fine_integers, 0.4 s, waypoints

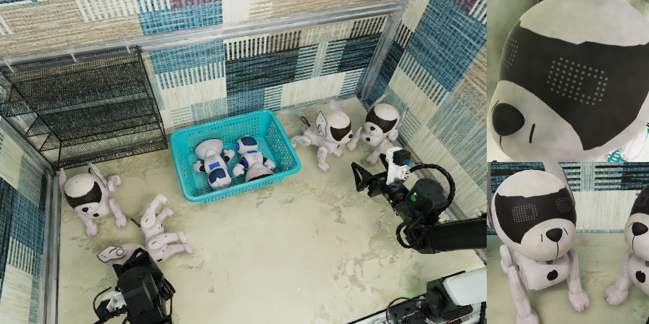R 373 -308 137, 100 4 -9, 3 -100 -6, 92. L 303 331 84, 80 8 -60, 57 22 79, 84. Camera 35 182 823, 54 -19 -82, -32 -95 1
37302,-30804,13657,-22752,228,-20747,9220,30330,33142,8385,14178,18572,8015,8395

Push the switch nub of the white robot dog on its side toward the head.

37306,-30805,13677,-22745,229,-20756,9220,28474,32152,10919,16501,20275,6674,8524
